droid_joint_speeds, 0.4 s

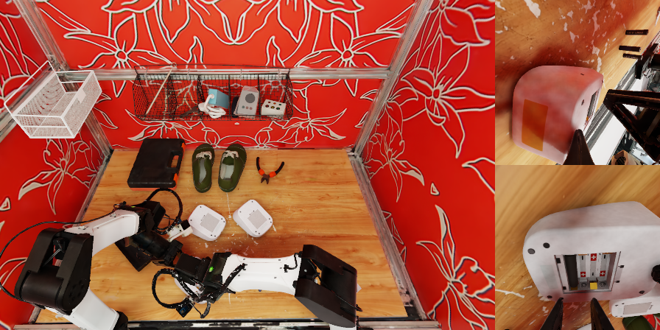R joints 74 108 72 -37 15 -68, 161 66 56, 34 18 -92, 60 71 36, 25. L joints -11 94 50 -57 44 15, 192 146 67, -27 -66 -70, -25 -66 71, 0. Camera -110 -45 873, 67 0 -75, 0 -100 0

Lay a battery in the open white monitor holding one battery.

[-0.33, -0.54, -0.53, 0.34, -0.50, 0.17, 0.73, 0.00, 0.00, 0.00, 0.00, 0.00, -0.01, 1.00]
